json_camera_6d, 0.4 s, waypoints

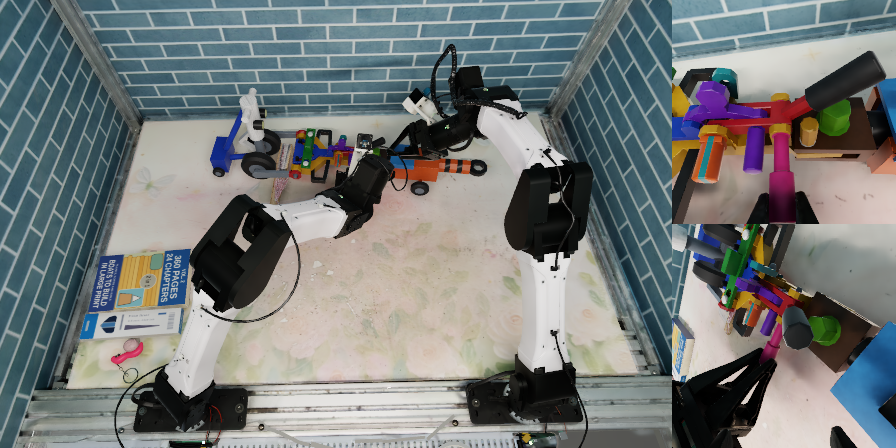R 139 -157 910, -76 25 60, 63 1 78, 55. L 51 -119 953, 4 -49 87, 99 10 1, 16. Camera 833, -1 -51 -86
{"right": {"position": [0.139, -0.157, 0.910], "rotation": [-0.184, -0.969, 0.163, 0.626, 0.012, 0.779], "gripper": 0.055}, "left": {"position": [0.051, -0.119, 0.953], "rotation": [0.093, -0.868, -0.488, 0.995, 0.100, 0.011], "gripper": 0.016}}

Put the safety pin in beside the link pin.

{"right": {"position": [0.139, -0.157, 0.910], "rotation": [-0.184, -0.970, 0.162, 0.625, 0.011, 0.780], "gripper": 0.055}, "left": {"position": [0.052, -0.119, 0.954], "rotation": [0.089, -0.867, -0.491, 0.995, 0.102, 0.000], "gripper": 0.030}}
